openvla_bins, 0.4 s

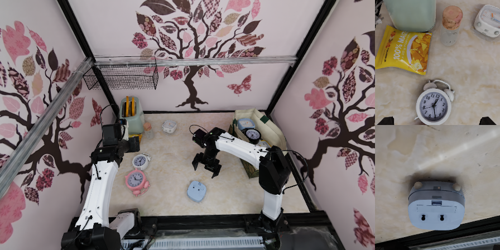R 84 238 800, -16 82 55, 90 36 -26, 88. L -278 84 767, -6 -6 100, 100 -7 5, 70. Camera 891, -1 -64 -77

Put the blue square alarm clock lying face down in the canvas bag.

123 133 131 124 130 130 249 128 128 128 128 128 128 198
